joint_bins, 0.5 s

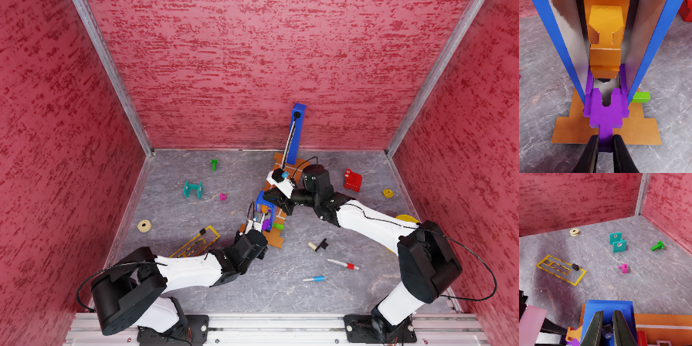R joints 32 95 62 5 -35 -16, 347 27 204, 31 87 -39, 94 -34 1, 8. L joints -54 82 30 14 -28 -20, 272 58 92, 79 -30 -54, -36 -93 1, 13. Camera -127 61 893, 64 -1 -77, 0 -100 1

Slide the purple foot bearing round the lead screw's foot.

128 128 128 128 128 128 0 135 146 134 148 130 137 0
